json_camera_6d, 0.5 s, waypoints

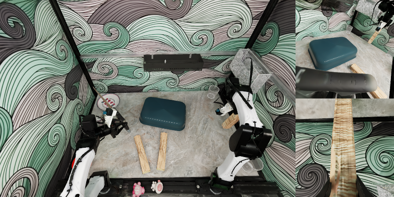R 546 71 799, 67 46 59, -2 -78 63, 35. L -132 134 756, 80 -26 54, 60 35 -72, 27. Camera 897, -3 -67 -74
{"right": {"position": [0.546, 0.071, 0.799], "rotation": [-0.745, 0.431, 0.510, -0.019, -0.777, 0.629], "gripper": 0.035}, "left": {"position": [-0.132, 0.134, 0.756], "rotation": [0.003, -0.898, -0.440, 0.598, 0.355, -0.719], "gripper": 0.027}}

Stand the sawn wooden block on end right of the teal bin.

{"right": {"position": [0.562, 0.073, 0.791], "rotation": [-0.685, 0.486, 0.542, 0.004, -0.742, 0.670], "gripper": 0.000}, "left": {"position": [-0.132, 0.135, 0.756], "rotation": [0.002, -0.900, -0.437, 0.597, 0.351, -0.721], "gripper": 0.000}}
